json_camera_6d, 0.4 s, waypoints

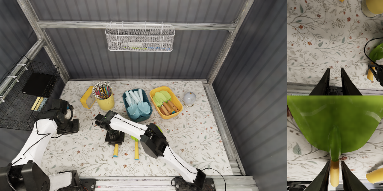R -157 292 888, 2 75 66, 100 -1 -2, 30. L -379 190 823, 1 41 91, 99 -16 6, 28. Camera 893, 0 -62 -79
{"right": {"position": [-0.157, 0.292, 0.888], "rotation": [0.011, -0.658, 0.753, 1.000, -0.007, -0.021], "gripper": 0.030}, "left": {"position": [-0.379, 0.190, 0.823], "rotation": [-0.168, -0.898, 0.408, 0.986, -0.155, 0.065], "gripper": 0.028}}

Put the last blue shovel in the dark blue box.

{"right": {"position": [-0.157, 0.291, 0.885], "rotation": [0.011, -0.658, 0.753, 1.000, -0.008, -0.021], "gripper": 0.040}, "left": {"position": [-0.379, 0.190, 0.823], "rotation": [-0.168, -0.899, 0.405, 0.986, -0.153, 0.069], "gripper": 0.028}}
